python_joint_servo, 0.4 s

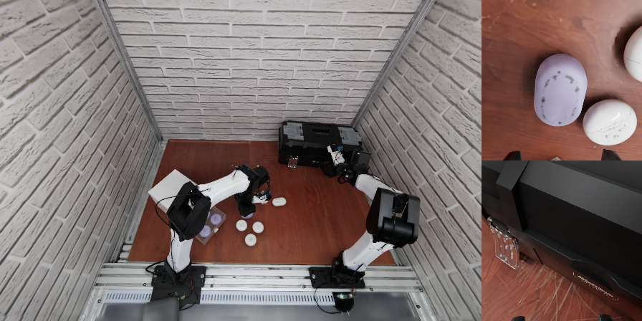R joints -16 98 61 -1 -36 -24, 468 -338 139, 76 38 -52, 44 -90 -1, 43. L joints -44 111 88 -70 -1 30, 251 58 73, -3 5 -100, -97 -26 2, 50. Camera -121 81 877, 63 -1 -78, 0 -100 2
right.servo_j([-0.274, 1.718, 1.067, -0.013, -0.634, -0.418])
right.gripper.move(0.043)
left.servo_j([-0.775, 1.941, 1.529, -1.214, -0.026, 0.520])
left.gripper.move(0.050)

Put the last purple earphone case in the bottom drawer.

right.gripper.move(0.044)
left.servo_j([-0.801, 1.975, 1.577, -1.185, -0.014, 0.432])
left.gripper.move(0.049)
